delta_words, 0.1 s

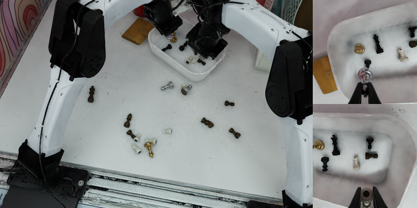R 135 634 530, -7 97 22, 75 20 -63, 17. L 38 619 609, 18 95 26, 58 11 -81, 12. Camera 717, 0 87 49, 100 -1 0

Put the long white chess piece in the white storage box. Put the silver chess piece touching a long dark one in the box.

R left 3 down 40 away 8 tipnear 1 cw 5 tipleft 2 close 17 L right 3 down 42 away 12 ccw 3 tipright 1 close 12
